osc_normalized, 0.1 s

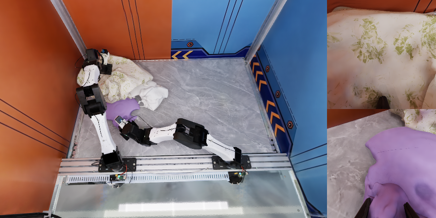R 223 297 26, 59 68 -45, 77 -63 6, 33. L 598 404 98, 63 -14 -76, -20 -98 1, 0. Camera -187 43 955, 48 1 -88, -2 -100 -2

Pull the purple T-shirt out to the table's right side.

[-0.036, -0.035, 0.003, -0.002, 0.003, 0.045, 1.00, 0.000, 0.000, 0.000, 0.000, 0.000, 0.000, 1.00]
